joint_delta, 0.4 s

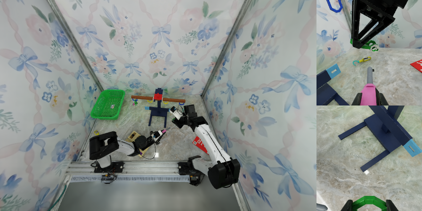R joints 13 66 60 -46 -19 -29, 288 -181 214, 48 45 -75, 74 -67 7, 37. L joints -67 101 30 72 -12 16, 208 -92 171, 57 -82 0, -79 -56 -25, 19. Camera -121 -56 898, 63 0 -78, 0 -100 0

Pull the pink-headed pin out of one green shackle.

R372391322784235192489 L462589672298334345489
